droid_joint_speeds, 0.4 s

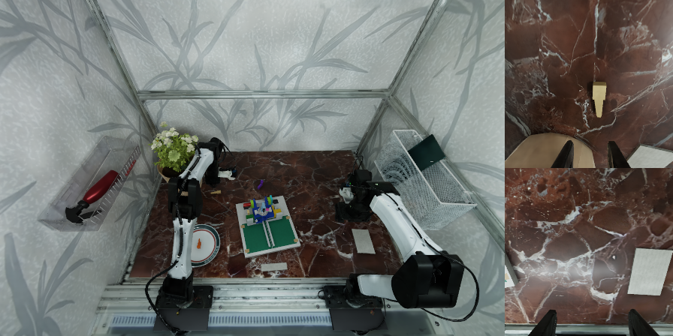R joints 1 76 64 -70 0 0, 244 -304 153, 14 0 -99, 0 -100 0, 60. L joints -9 138 127 -76 -7 73, 472 249 76, 4 9 -99, -99 -14 -6, 28. Camera -125 54 902, 64 0 -77, 0 -100 -1

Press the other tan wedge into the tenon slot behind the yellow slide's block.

[0.00, 0.00, 0.00, 0.00, 0.00, 0.00, 0.36, 0.00, 0.01, 0.03, -0.01, 0.01, 0.00, 0.69]
